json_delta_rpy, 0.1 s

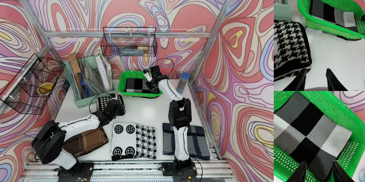R 554 -164 147, 59 16 -79, 52 -83 21, 43. L 360 55 122, 73 -27 -63, -3 -93 36, 36. Camera -116 -60 888, 63 0 -78, 0 -100 -1

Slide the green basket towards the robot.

{"right": {"position": {"x": -1.5, "y": 3.5, "z": 1.3}, "rotation": {"roll": -1.1, "pitch": 0.0, "yaw": 1.5}, "grip": 0.50}, "left": {"position": {"x": -8.2, "y": 1.0, "z": -0.8}, "rotation": {"roll": 0.2, "pitch": 0.0, "yaw": -0.2}, "grip": 0.40}}
